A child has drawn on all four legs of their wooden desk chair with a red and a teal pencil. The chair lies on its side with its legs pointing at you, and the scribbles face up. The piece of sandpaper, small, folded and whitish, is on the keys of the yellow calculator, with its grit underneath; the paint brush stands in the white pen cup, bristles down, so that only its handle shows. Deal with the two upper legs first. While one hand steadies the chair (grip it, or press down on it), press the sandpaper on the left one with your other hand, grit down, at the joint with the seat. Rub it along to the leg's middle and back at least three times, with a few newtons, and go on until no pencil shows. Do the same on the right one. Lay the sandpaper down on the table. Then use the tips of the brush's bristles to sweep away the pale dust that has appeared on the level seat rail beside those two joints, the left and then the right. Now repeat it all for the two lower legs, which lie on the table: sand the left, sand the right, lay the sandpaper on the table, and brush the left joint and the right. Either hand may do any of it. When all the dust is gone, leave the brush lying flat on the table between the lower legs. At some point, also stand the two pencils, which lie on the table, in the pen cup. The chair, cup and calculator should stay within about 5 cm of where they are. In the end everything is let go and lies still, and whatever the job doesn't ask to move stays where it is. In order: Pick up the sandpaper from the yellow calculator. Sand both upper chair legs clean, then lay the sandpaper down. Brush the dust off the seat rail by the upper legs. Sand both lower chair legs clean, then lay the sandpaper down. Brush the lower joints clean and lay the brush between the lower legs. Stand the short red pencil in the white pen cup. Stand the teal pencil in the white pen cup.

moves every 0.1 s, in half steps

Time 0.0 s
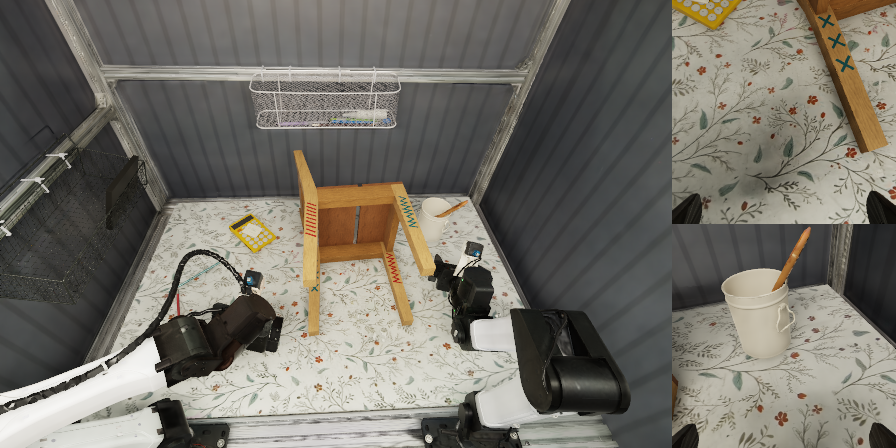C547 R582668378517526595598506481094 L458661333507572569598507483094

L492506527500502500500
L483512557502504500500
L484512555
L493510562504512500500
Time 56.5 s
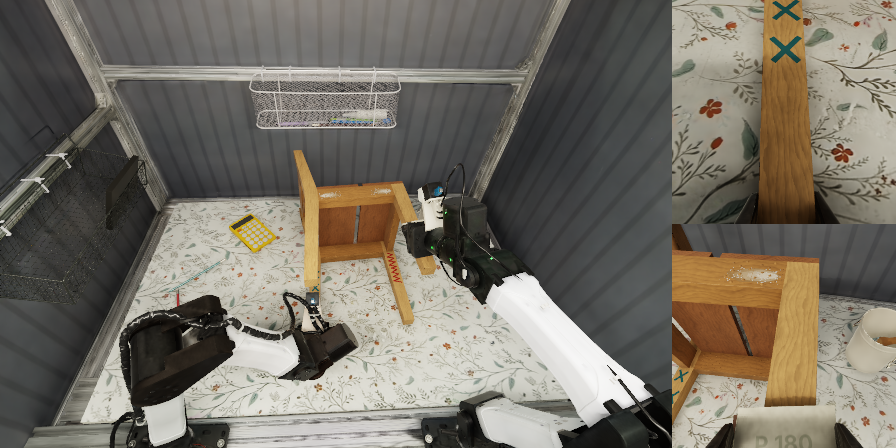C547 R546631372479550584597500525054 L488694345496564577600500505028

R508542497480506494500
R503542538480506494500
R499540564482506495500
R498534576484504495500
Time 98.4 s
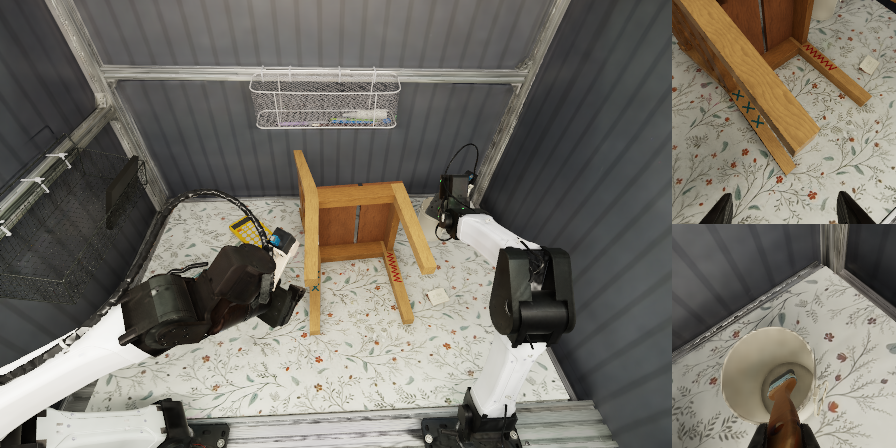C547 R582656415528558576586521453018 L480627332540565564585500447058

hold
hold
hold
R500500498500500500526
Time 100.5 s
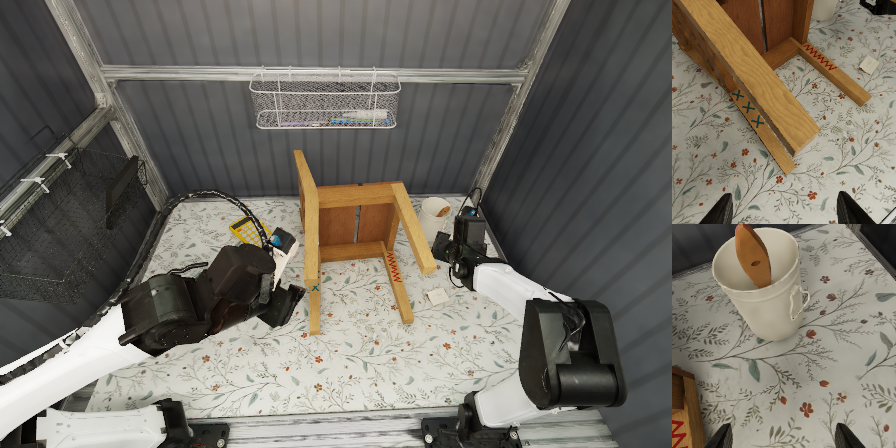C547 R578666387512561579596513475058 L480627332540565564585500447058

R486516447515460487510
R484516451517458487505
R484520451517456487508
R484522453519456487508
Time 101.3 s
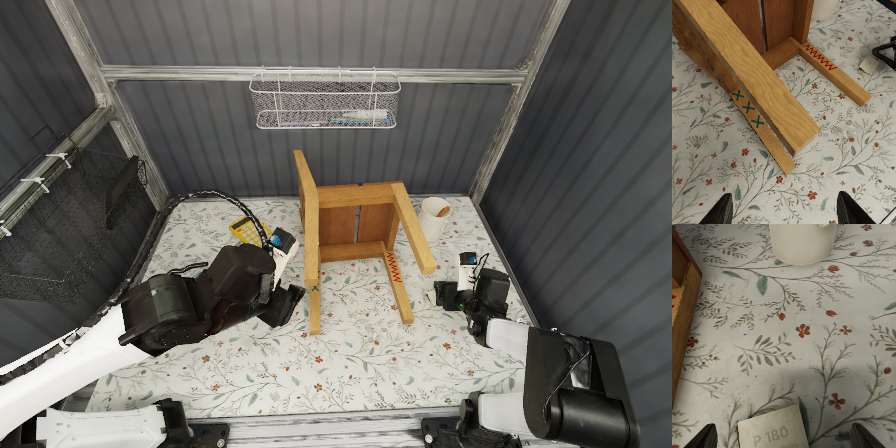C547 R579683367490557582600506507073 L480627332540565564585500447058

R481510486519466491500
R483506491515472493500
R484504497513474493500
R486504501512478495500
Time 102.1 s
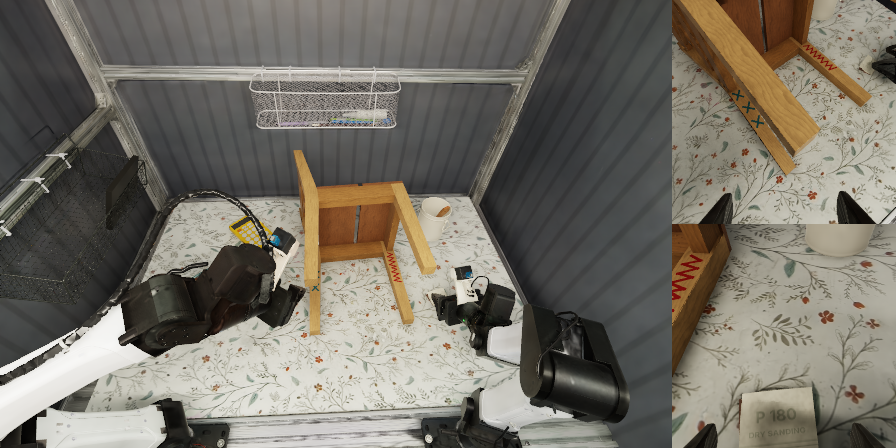C547 R577689364479552583597501524073 L480627332540565564585500447058

R490508499506486496500
R490504501504488498500
R492498501504490498500
R492494503504492500500
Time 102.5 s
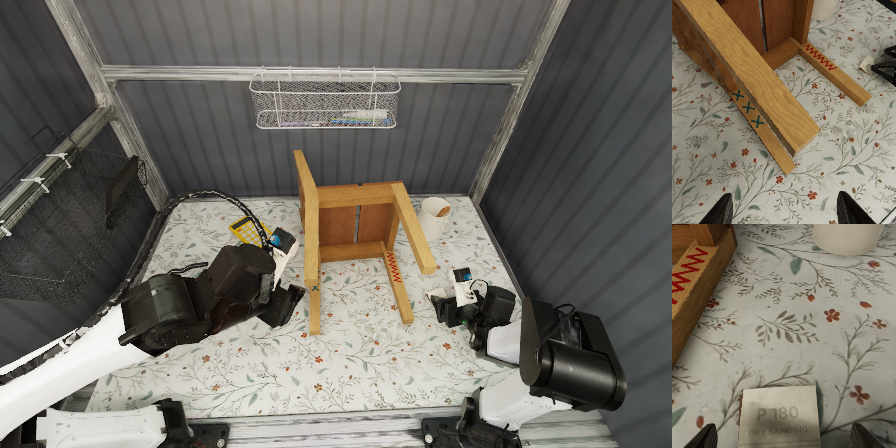C547 R577690364477552582596500527073 L480627332540565564585500447058

R494496502504494500500
R494496502502494500500
R494498502
R494500502
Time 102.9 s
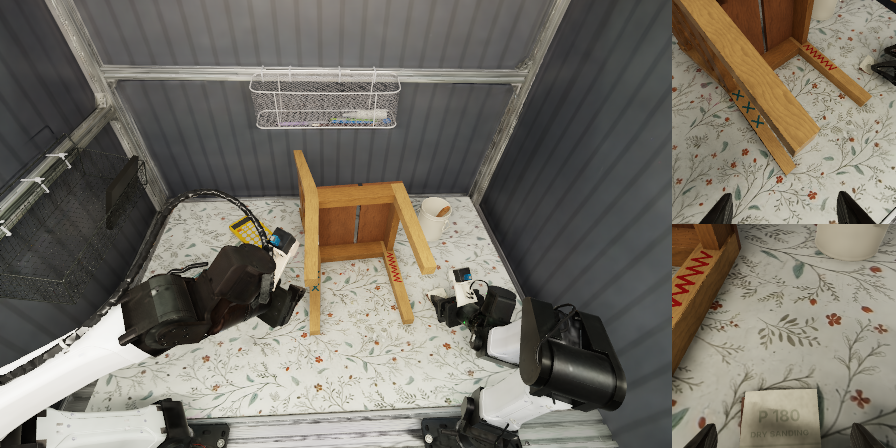C547 R577689364476551583596499529073 L480627332540565564585500447058

R496500500
hold
hold
hold
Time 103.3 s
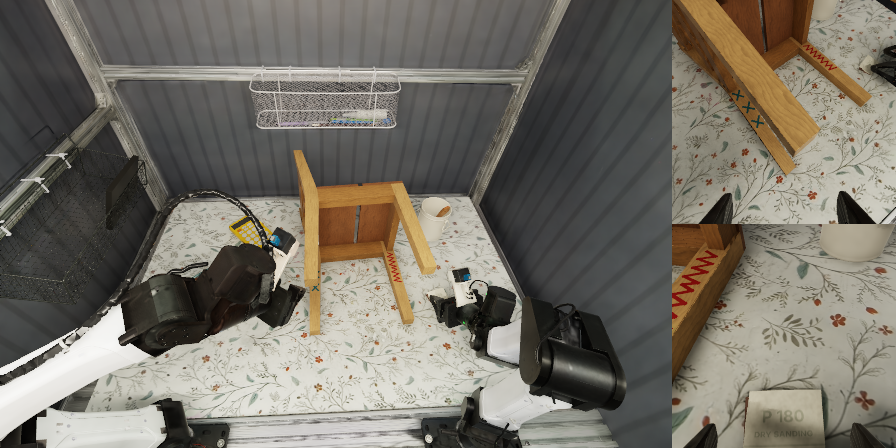C547 R576690364474551582595500530073 L480627332540565564585500447058

hold
R497512512
R494524520
R496532524502500500500
R496526526506500498500
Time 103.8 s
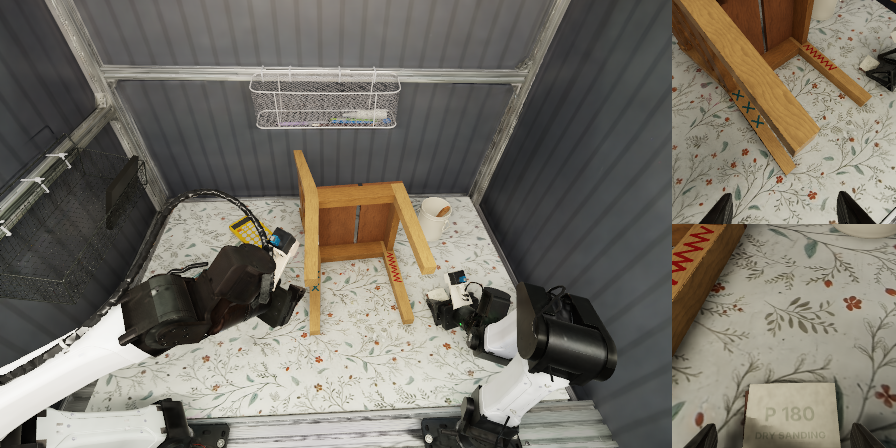C547 R575696364473554580595502531073 L480627332540565564585500447058

R502512524510502497500
R502506520510502497500
R503508510506504498500
R502508504
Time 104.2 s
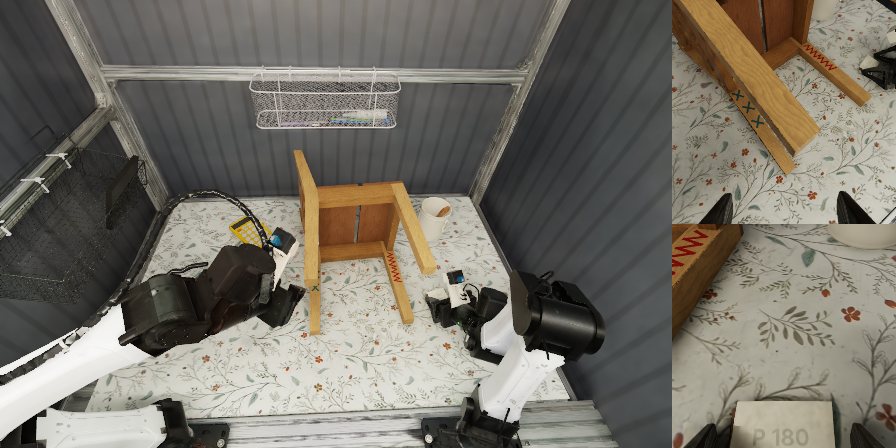C547 R575697367473549583595499532073 L480627332540565564585500447058

R502510500498504500495
R500510498496504500495
R500510496496504500492
R500510496496504500492
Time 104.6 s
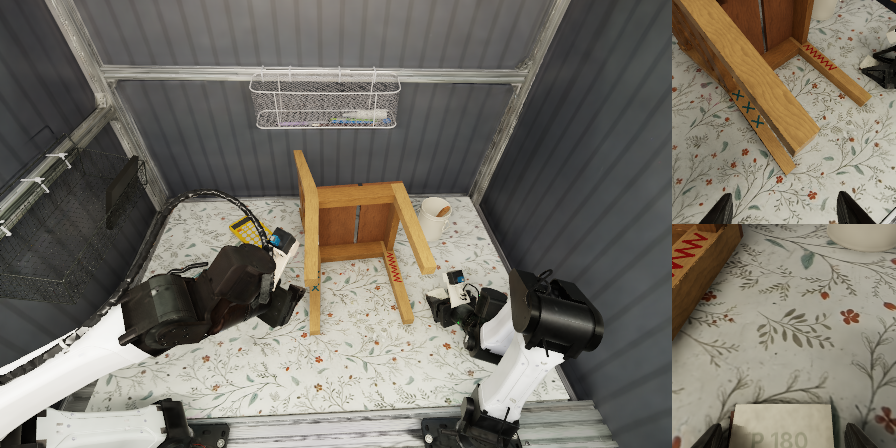C547 R575697368473549583595499532065 L480627332540565564585500447058

R500510496496504500492
R500510496496504500492
R502508496496504500492
R502508494496504500492
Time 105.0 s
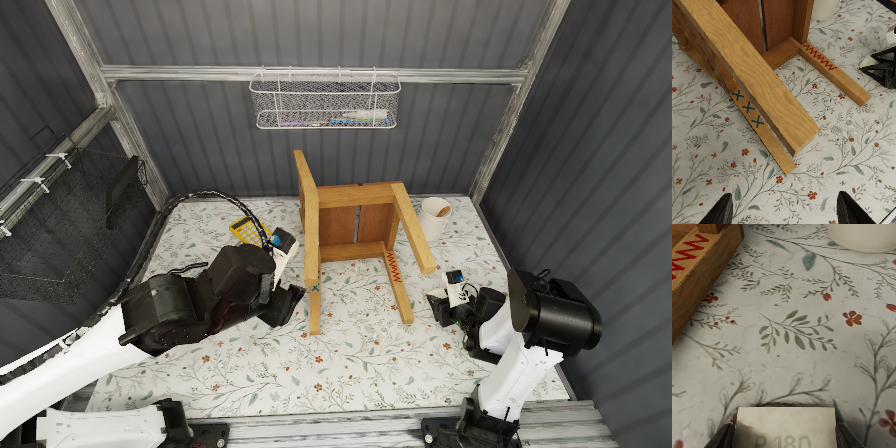C547 R575697368473549583595499532055 L480627332540565564585500447058

R502508494496502500492
R502510494496502500495
R500508494496502500495
R500494494496500500506
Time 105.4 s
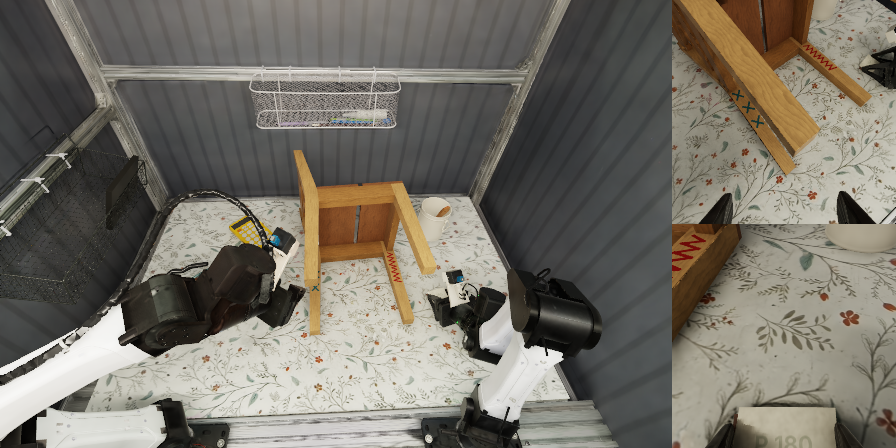C547 R575697368473549583595499531054 L480627332540565564585500447058

R500480494
R500466494
R498454496
R498458502
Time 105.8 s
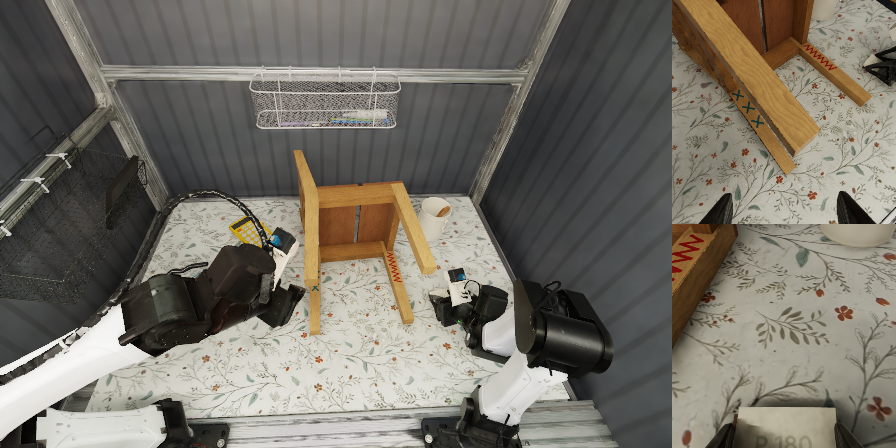C547 R576694366475552582596500529054 L480627332540565564585500447058

R498470506504496500500
R497478508506496500500
R499476512508496501500
R499470518512496499500
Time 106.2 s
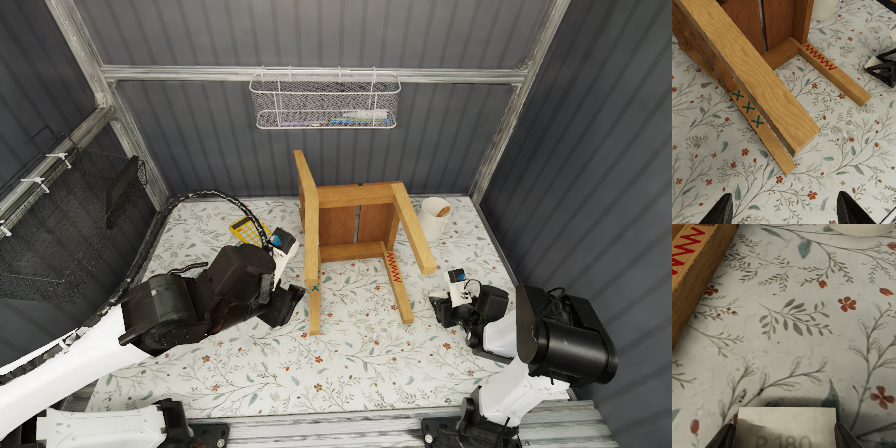C547 R575695365475555580596502528054 L480627332540565564585500447058

R499468518514496499500
R501468518514496499500
R499470518512496499500
R499474514510496499500
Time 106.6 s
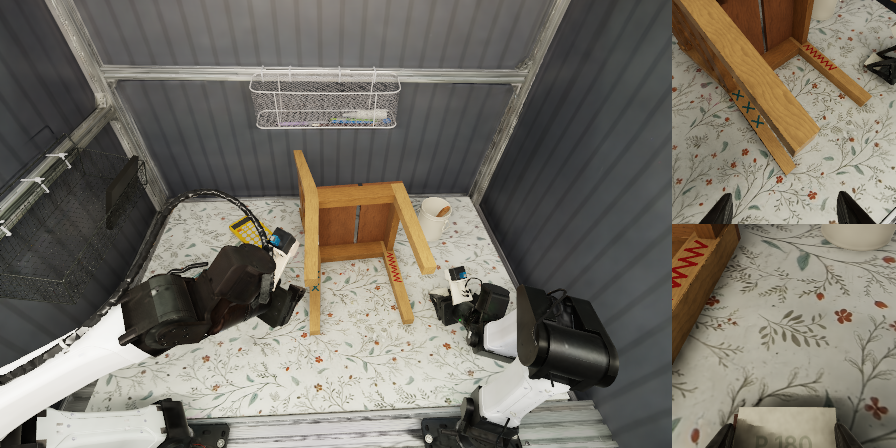C547 R576692366475552581596500529054 L480627332540565564585500447058

R497484508508496501500
R498494502
hold
R500506498
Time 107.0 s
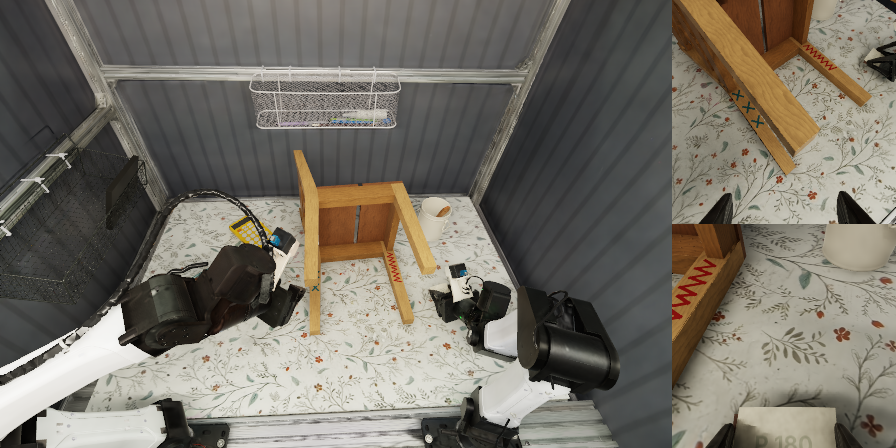C547 R575690368473549583595499531054 L480627332540565564585500447058

R500508496
R500510496
R500510496
R500510496
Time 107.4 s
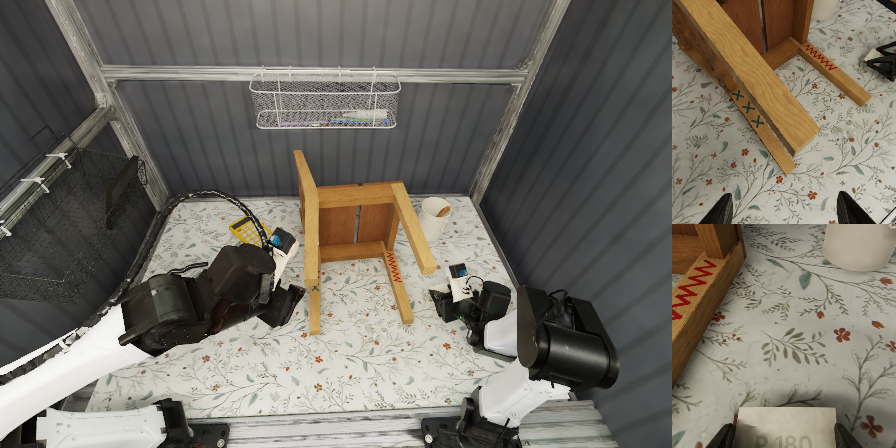C547 R575690368473549583595499531054 L480627332540565564585500447058

R500508496
R500504496
R500504496
R500504496
R490488473498494500500 L508496505496492502500
R480474448498488500500 L515494507492482503500
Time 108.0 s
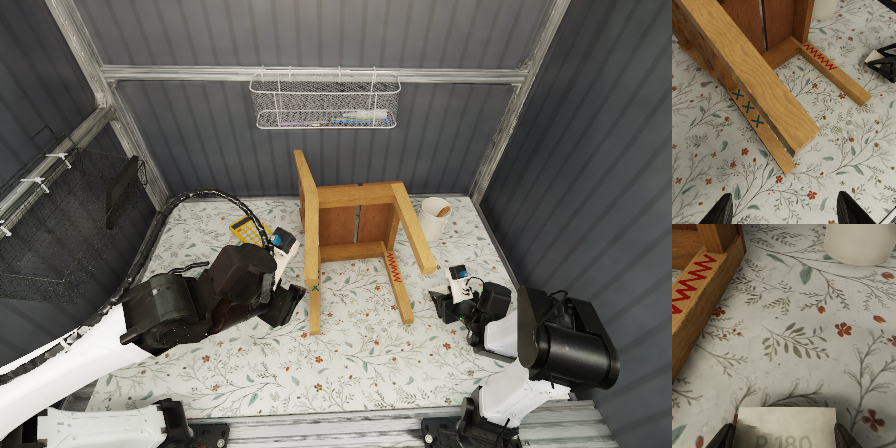C547 R575690366473550582595500531054 L480627332539566564586499448058

R468462429500482500500 L519492512490476505505
R458460422500478500500 L513492511490472505505
R451476416494476504500 L503494510489470507500
R459498433488482505500 L496496506494476506500
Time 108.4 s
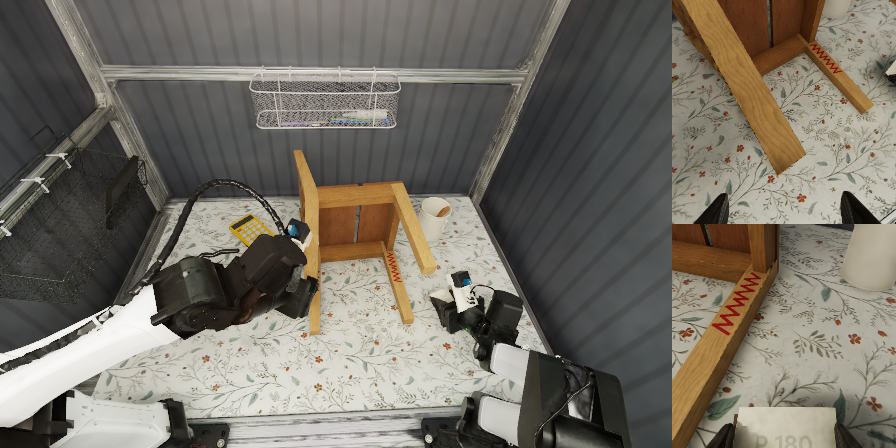C547 R571681357468545583592495538054 L485625334533570564590498456063

R453506432485482507500 L493500507494476506500
R443508429485480507500 L493502507491474507500
R434498419490478505500 L499498512489472507500
R447498438492480505500 L497500508491478507500
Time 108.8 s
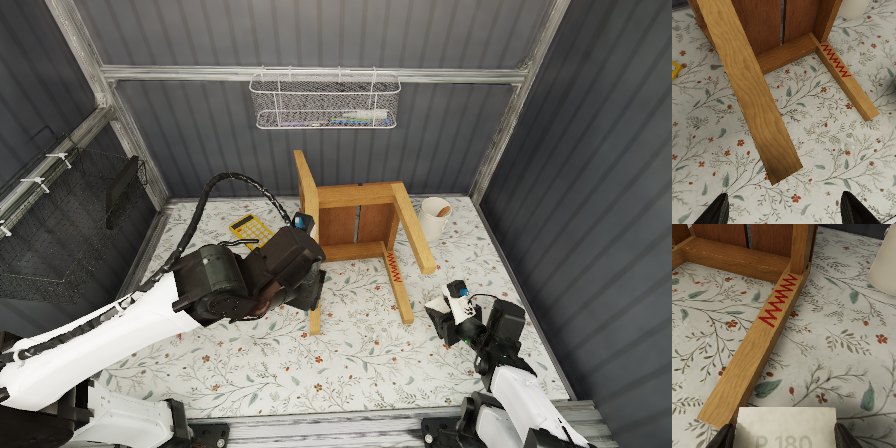C547 R564676348461544581588494546054 L487624336524573564594497467063

R440506443487480507500 L492506505491478507508
R430514446483480507500 L490506505491476509508
R414506441485478507500 L497502510489474507500
R445502458490490505500 L496506506493478507500
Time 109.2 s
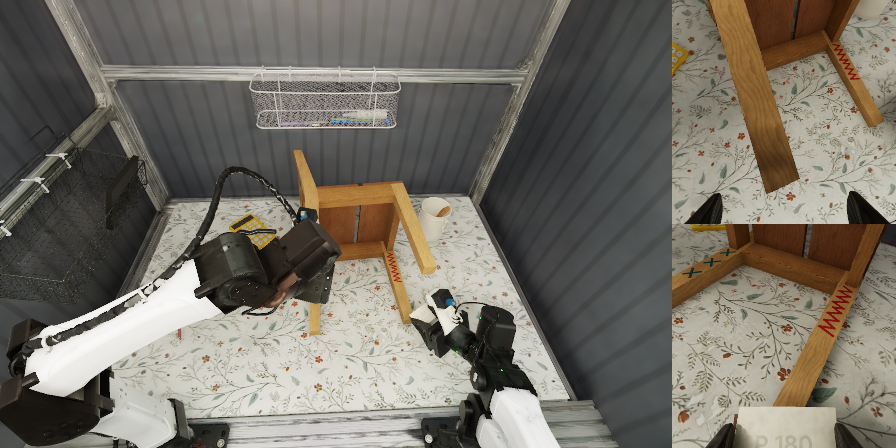C547 R553675341449544574581495558054 L488624337518576563597497475070

R450510476488496505500 L490510505491478509500
R445520490482500503500 L485510507491476509500
R424512494488496503500 L491506511489474507500
R453500506496504502500 L489510509491478509500
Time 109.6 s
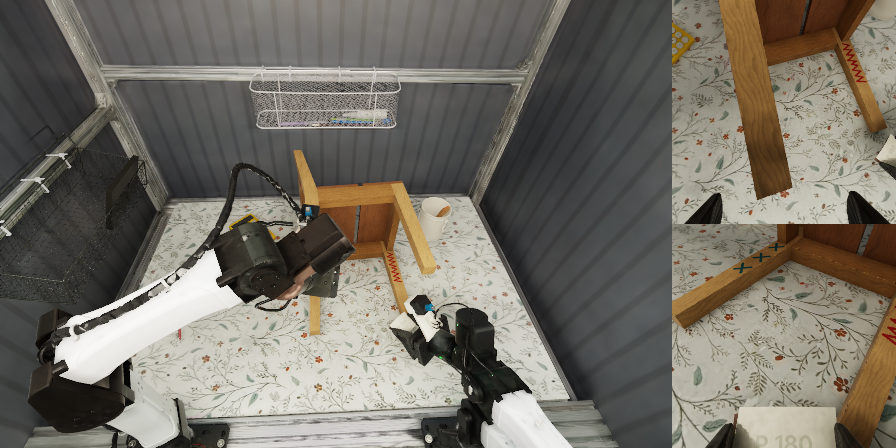C547 R539676335440548564573499569054 L491625339512579560599496486070

R461490531502512504500 L485514507491478509500
R456486547506514504500 L483514511489476509500
R432484551506508504500 L483514515489472509500
R450468550513510507500 L483514513491478509500
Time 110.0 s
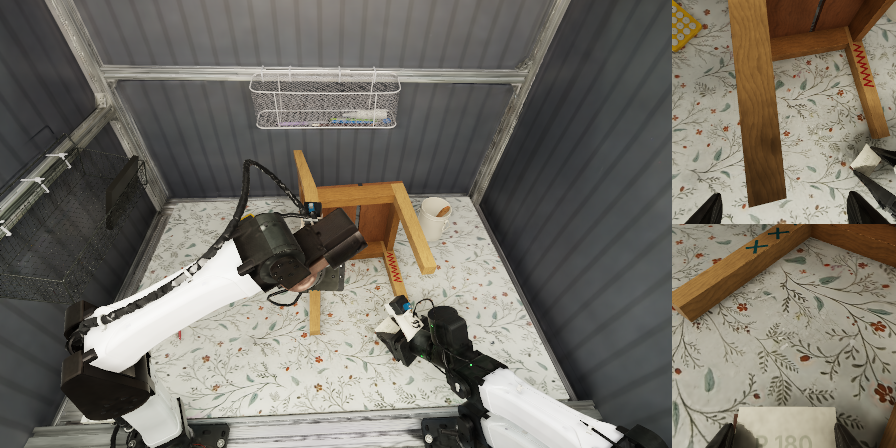C547 R531684336442556559572502570054 L492626340506582557600496495070

R448444570521512512500 L479522508491480509500
R442438578525512514500 L477524508493484509500
R423448580519508514500 L481524513493484507500
R443458564515508511500 L483520511495486508500
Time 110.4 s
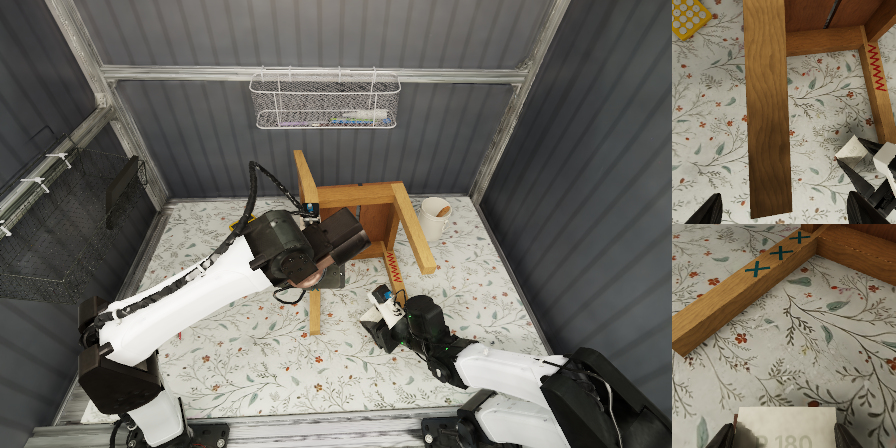C547 R522684344442555560572501569054 L491629342501583555600497502070

R447458564515510511500 L485524509495490508500
R440452571517510511500 L485524509496494506500
R428468578511508509500 L485528511497496508500
R449472560509508509500 L487524507498496506500
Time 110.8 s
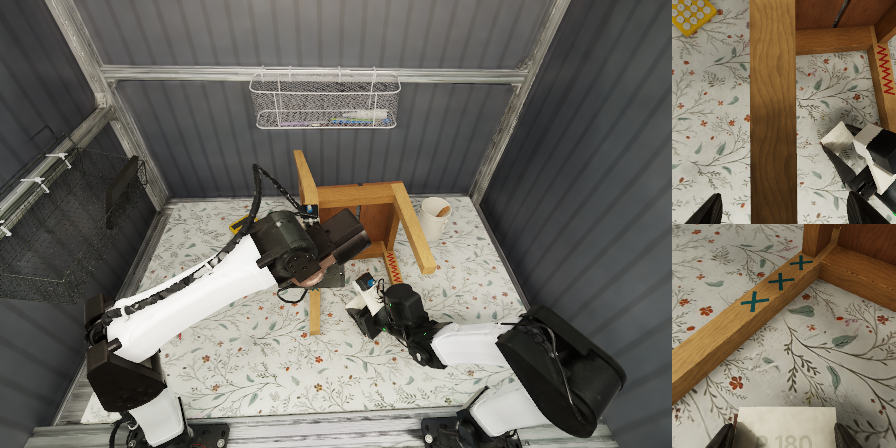C547 R514683351442553562573500568054 L490631343499584555600498505070

R451474560509508509500 L490522505
R447476564509508507500 L489520507
R432482575506508506500 L487524509
R449480558506508506500 L487514507
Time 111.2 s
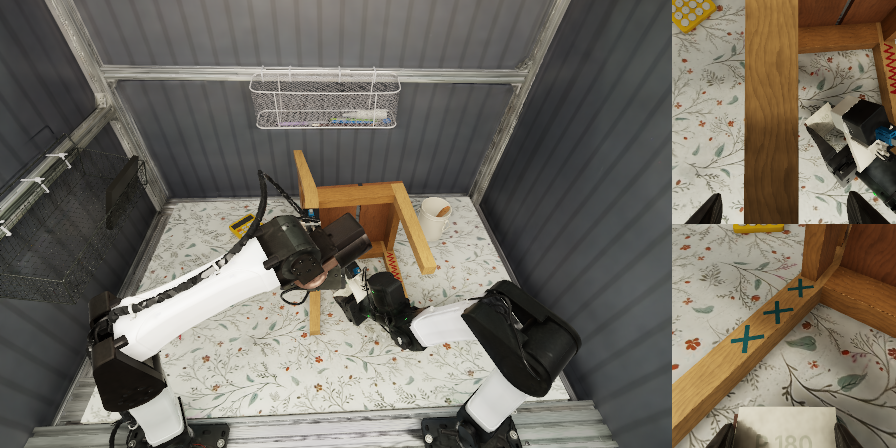C547 R507683360443552563574500567054 L490634344498584554600499506070

R453482556506510506500 L488506503
R451486560504510504500 L488500499
R438492573502510502500 L486502497
R454492554502508502500 L484502497
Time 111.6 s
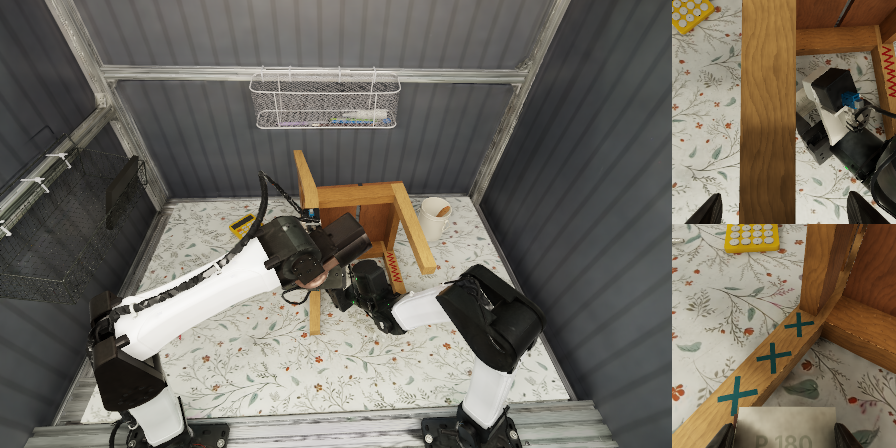C547 R498683371444550565576500565054 L490635345498584554600498506070

R460498549500508500500 L484502497
R466504545498508500500 L486498497
R460506551498508500500 L488496497
R464504545498508500500 L490498495
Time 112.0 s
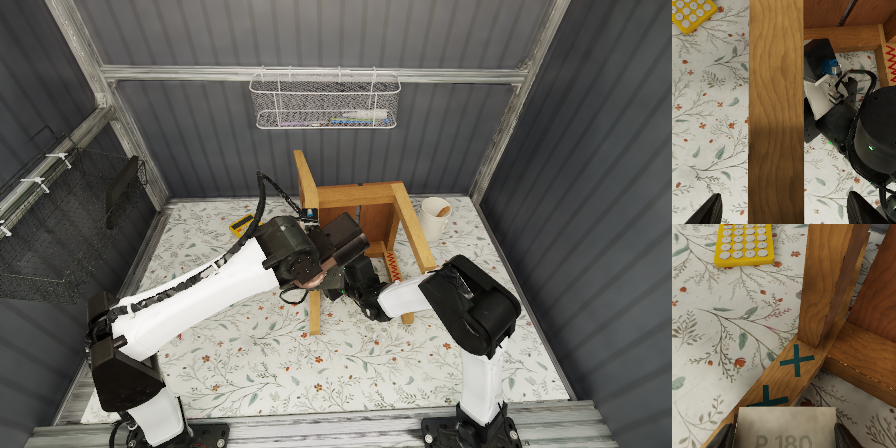C547 R492684379445551566577500564054 L489635345498584554600499506070

R471502534498506498500 L494500496
R476502528498506498500 L496502498
R478504522
R480506519
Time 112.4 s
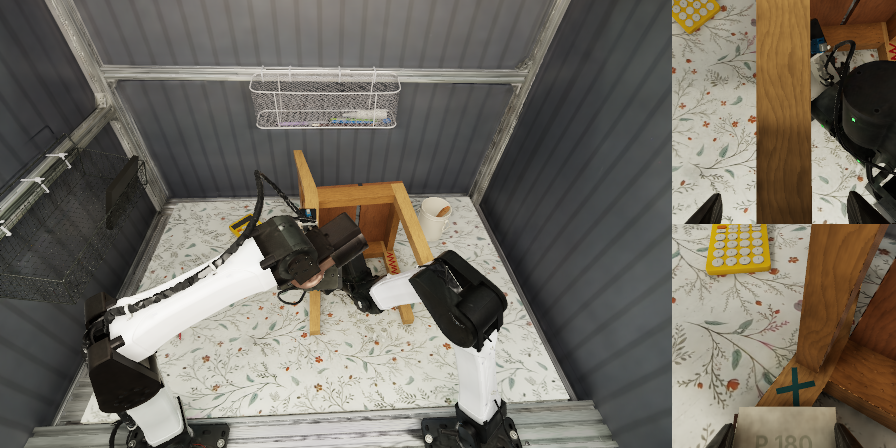C547 R489685383446551567577499563054 L488635344497584554600500506070

R483506517
R483504517
R482500519
R482500519
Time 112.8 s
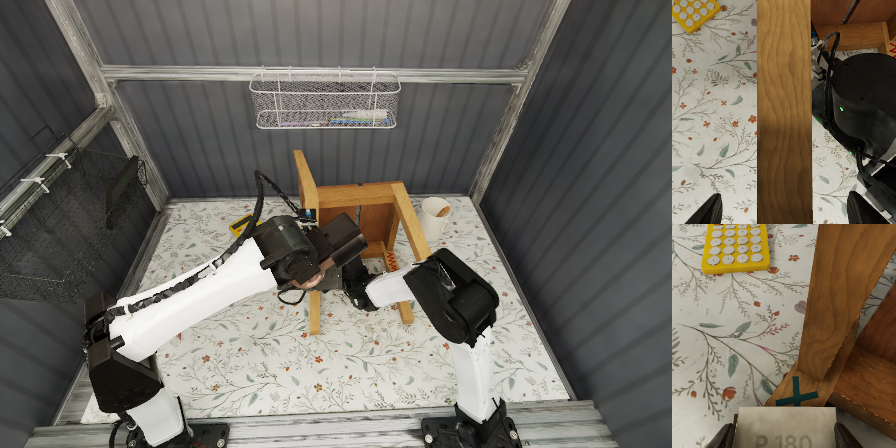C547 R487687385446552566577499563054 L488635344497584554600500506070

R485498513
R489498509
R492496505
R492494505
R492494505
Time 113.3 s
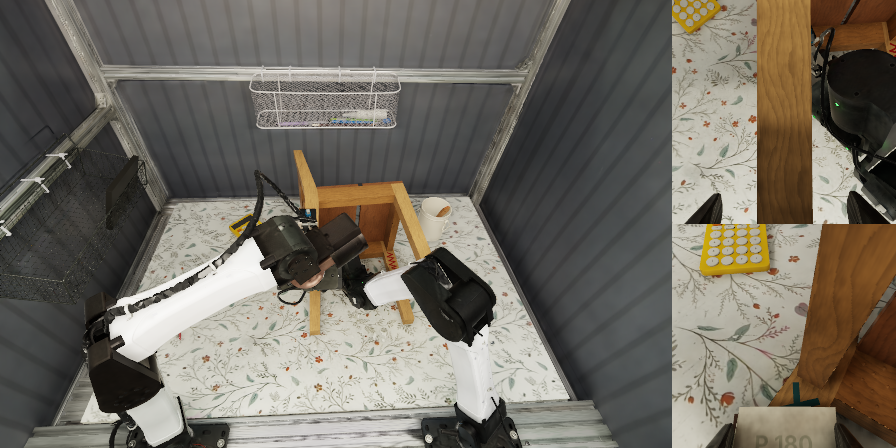C547 R487687386446552566577499563054 L488635344497584554600500506070

R492494505
R494496506
R498500504
hold
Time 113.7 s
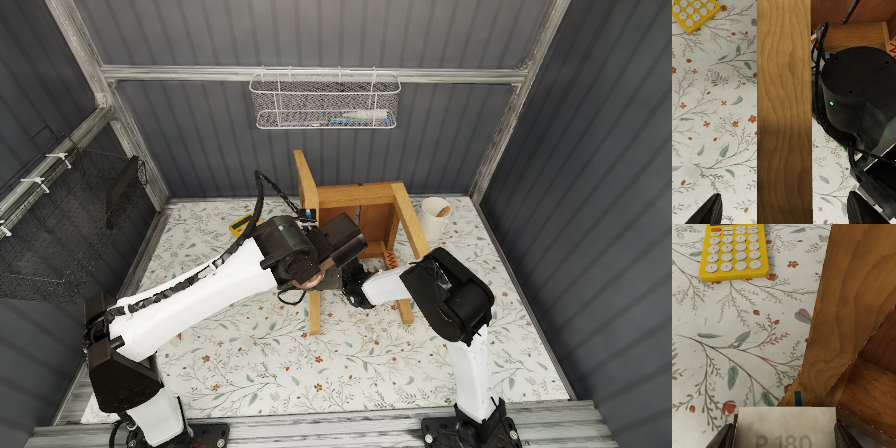C547 R486686386447552567578499562054 L488635344497584554600500506070

hold
hold
hold
hold
L502502500500500500460
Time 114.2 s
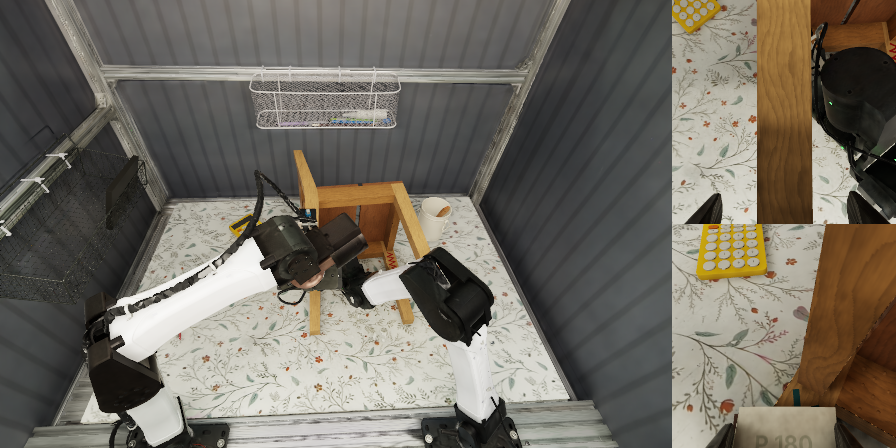C547 R486687386448552567579499562054 L488635344497584554600500506061

L502502500500500500460
L502502500500500500468
L502502500500500500488
L502500500500500500492
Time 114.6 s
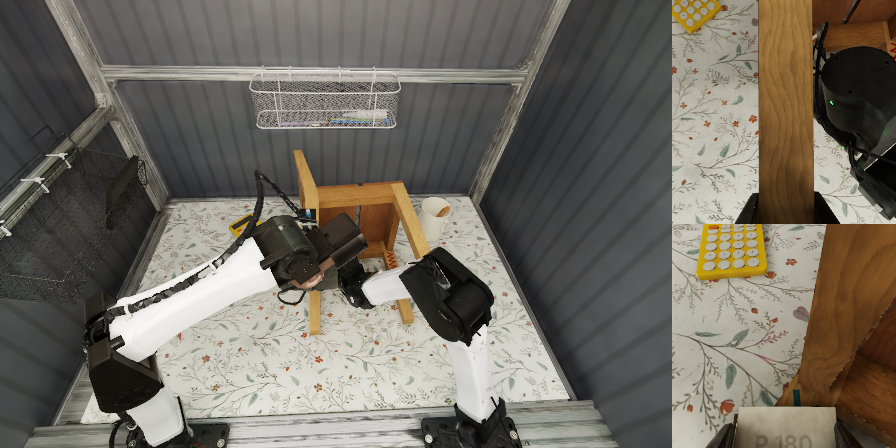C547 R486687386448552567579499562054 L488635344497584554600500506028

L502502500500500500492
L502502500500500500492
R502520500498500500500 L502504500
R504540500494500498500 L502506500
R511556493491500493500 L502506500
R515558487489500491500 L502506500
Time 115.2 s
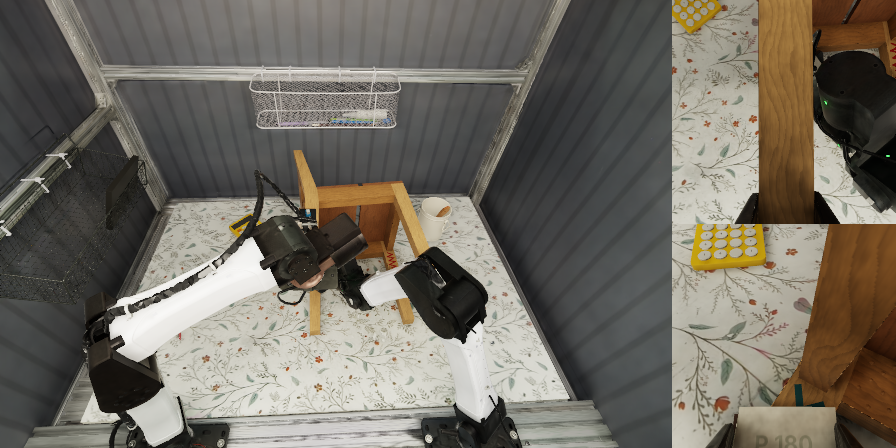C547 R486690387448553567579499562054 L488635344497584554600500506028

R515554465487498491500 L502506500
R512558445485496489500 L502506500
R515556415483496489500 L502506500
R517556389483494489500 L502506500
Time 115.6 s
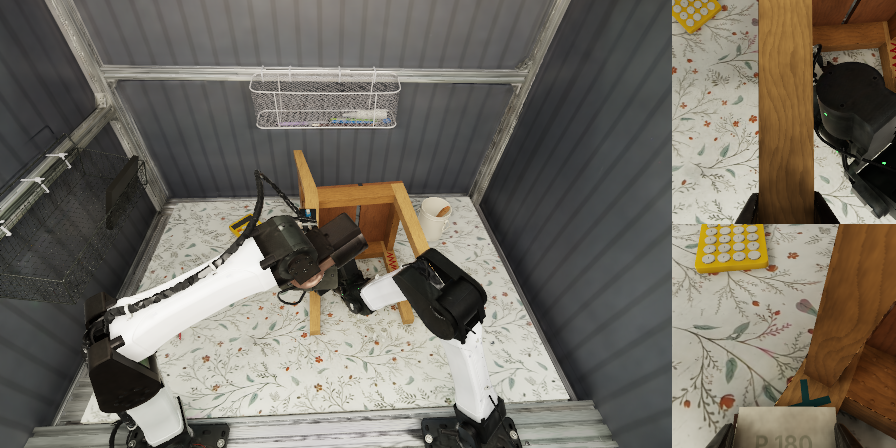C547 R485690384447550569579499561054 L488635344497584554600500506028

R519554393481494486500 L502506500
R523552389481496486500 L502506500
R527554390481498484500 L502506500
R529552388481498484500 L502506500
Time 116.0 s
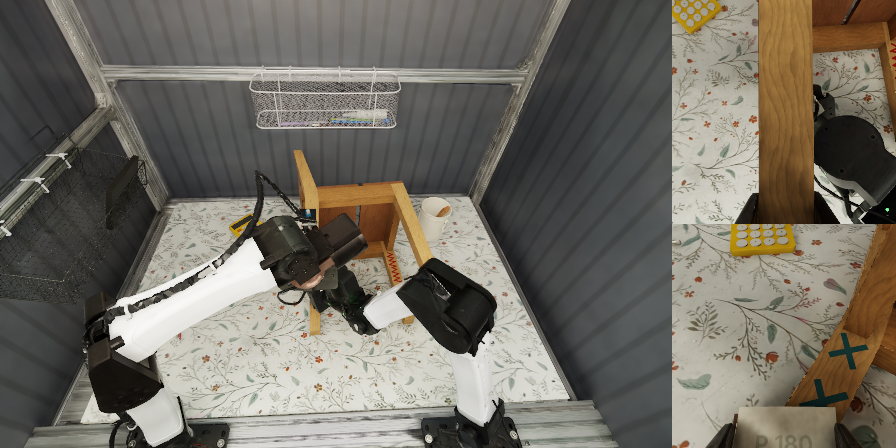C547 R485690371446550568578499563054 L488635344497584554600500506028

R530550402481500484500 L502506500
R532548420483502485500 L502506500
R537542465485506487500 L502506500
R538538505489508487500 L502506500
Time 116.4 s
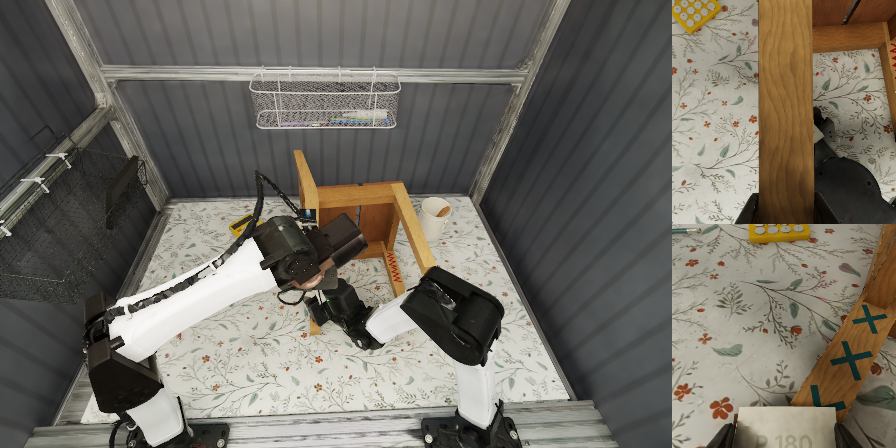C547 R485690364446551567578499563054 L488635344497584554600500506028

R533536541489508487500 L502506500
R529536565489506487500 L502506500
R525540568489504487500 L502506500
R521540564489500487500 L502506500
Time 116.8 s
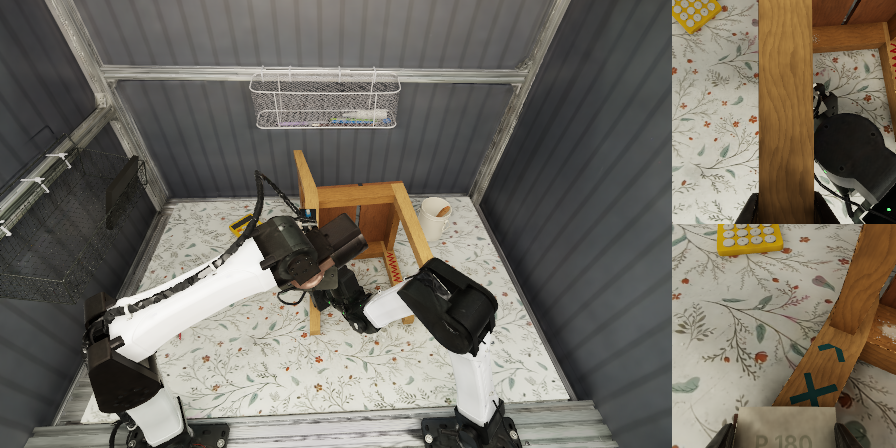C547 R486690375449551570581500559054 L488635344497584554600500506028

R515542561487496487500 L502506500
R513542557487496487500 L502506500
R513544539487494487500 L502506500
R511548519485492489500 L502506500
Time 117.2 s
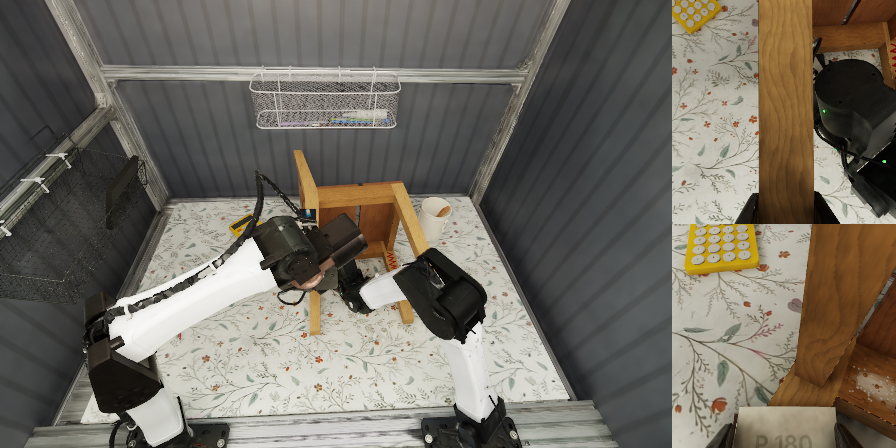C547 R486690387450551570581499559054 L488635344497584554600500506028

R508554477483490489500 L502506500
R506558446481488488500 L502506500
R513558415481490486500 L502506500
R517556387483490487500 L502506500
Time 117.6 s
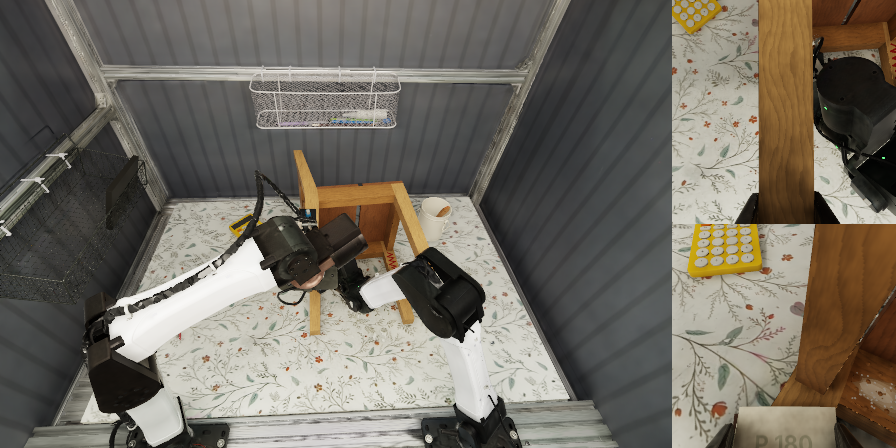C547 R486690385448550569580500560054 L488635344497584554600500506028

R518554379481490484500 L502506500
R518552375481492484500 L502506500
R524552380481496484500 L502506500
R527552388481498486500 L502506500
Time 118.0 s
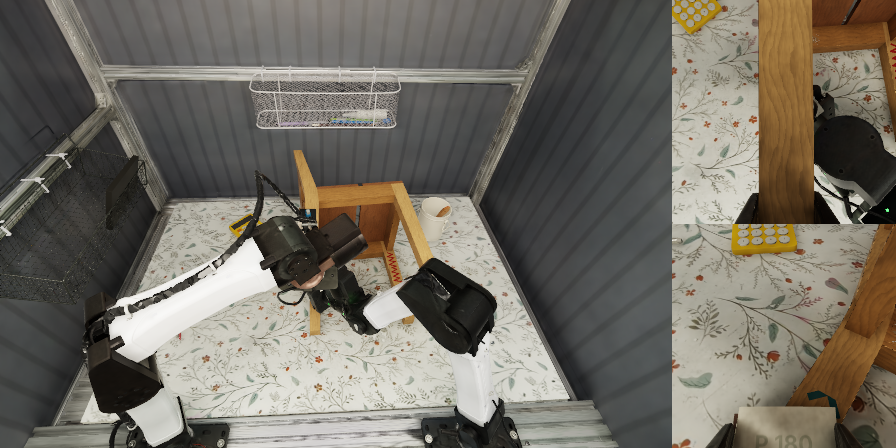C547 R485690371446550567577499563054 L488635344497584554600500506028

R530550404481500486500 L502506500
R532546422483504487500 L502506500
R537542465485506487500 L502506500
R538536503489508487500 L502506500
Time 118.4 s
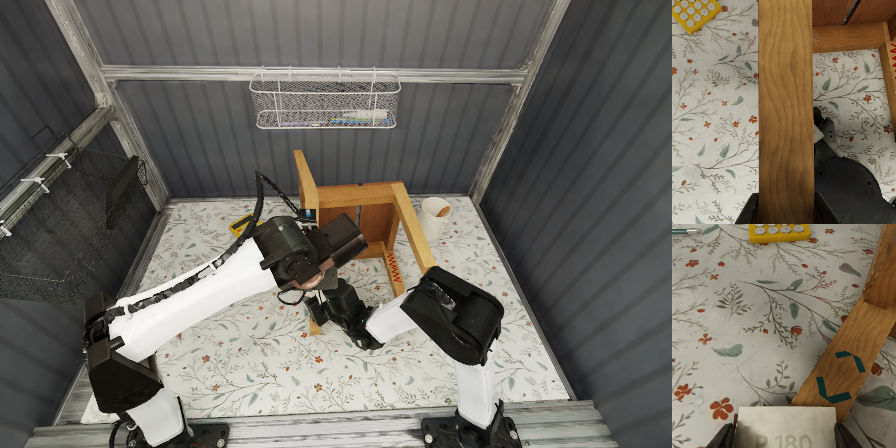C547 R485690364446551567578499563054 L488635344497584554600500506028

R535536541489508487500 L502506500
R529536565489506487500 L502506500
R525538568489504487500 L502506500
R519540564489500487500 L502506500
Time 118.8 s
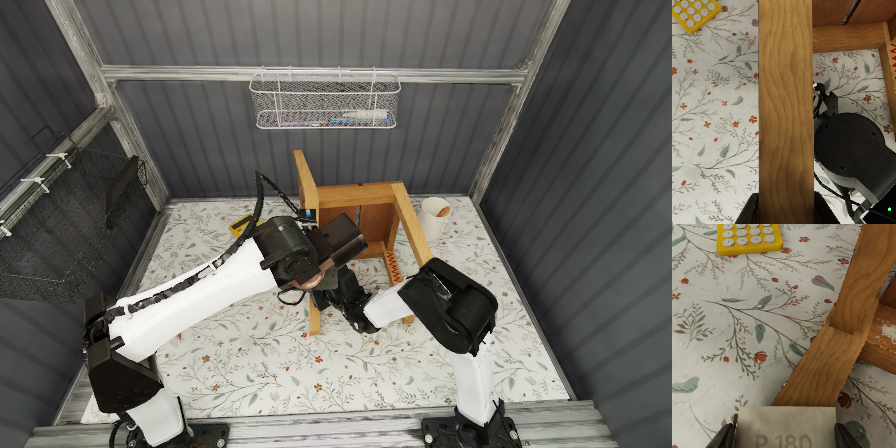C547 R487690375449551570581500559054 L488635344497584554600500506028

R515540561487496487500 L502506500
R513542557487496487500 L502506500
R513544539487494487500 L502506500
R511548519485492489500 L502506500
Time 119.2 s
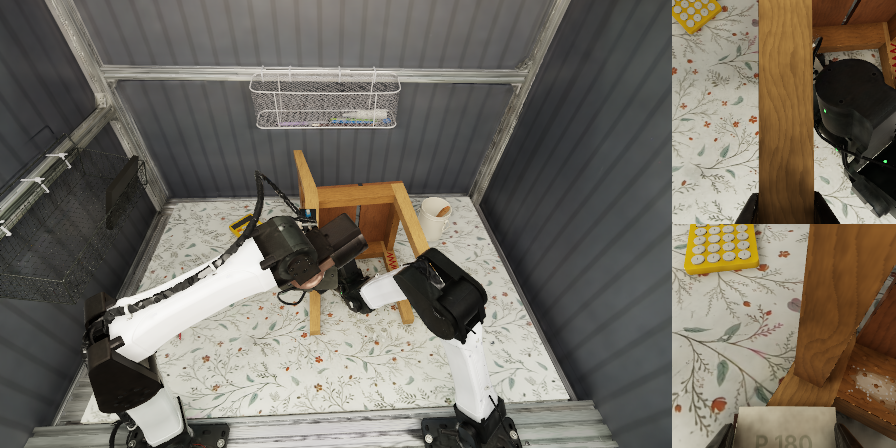C547 R486690387450551569581499559054 L488635344497584554600500506028

R508554477483490489500 L502506500
R506558446481488488500 L502506500
R511556415483490487500 L502506500
R515556387483490487500 L502506500
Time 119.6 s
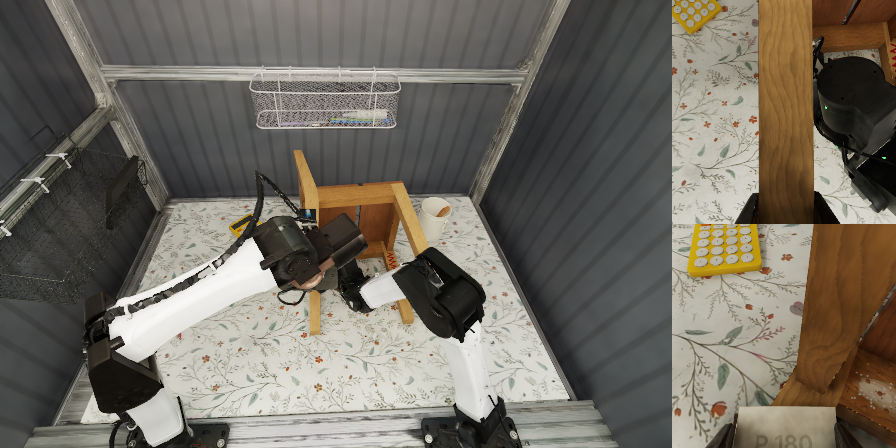C547 R486690387448550569580500560054 L488635344497584554600500506028

R516554379481490484500 L502506500
R520552375481492484500 L502506500
R526552380481496484500 L502506500
R529552388481498486500 L502506500
